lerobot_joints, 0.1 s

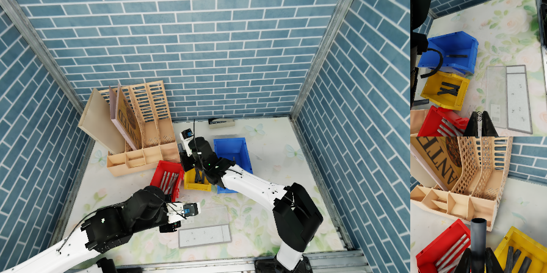R joints 41 102 76 -5 2 14, 400 38 197, 67 54 -52, 52 -83 -19, 14. L joints -59 62 59 -37 3 32, 161 20 244, 36 -68 -64, -92 -12 -38, 4. Camera -61 -36 888, 62 -2 -79, -6 -100 -2
{"right_j1.pos": 41.0, "right_j2.pos": 101.7, "right_j3.pos": 75.6, "right_j4.pos": -4.8, "right_j5.pos": 2.4, "right_j6.pos": 13.6, "right_grip.pos": 16, "left_j1.pos": -58.6, "left_j2.pos": 61.8, "left_j3.pos": 58.7, "left_j4.pos": -36.7, "left_j5.pos": 2.6, "left_j6.pos": 31.7, "left_grip.pos": 4}

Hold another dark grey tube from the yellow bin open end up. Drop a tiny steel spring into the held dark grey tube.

{"right_j1.pos": 42.3, "right_j2.pos": 97.3, "right_j3.pos": 64.9, "right_j4.pos": 14.7, "right_j5.pos": 0.1, "right_j6.pos": 11.5, "right_grip.pos": 0, "left_j1.pos": -54.1, "left_j2.pos": 57.9, "left_j3.pos": 57.5, "left_j4.pos": -28.3, "left_j5.pos": 6.6, "left_j6.pos": 27.1, "left_grip.pos": 1}
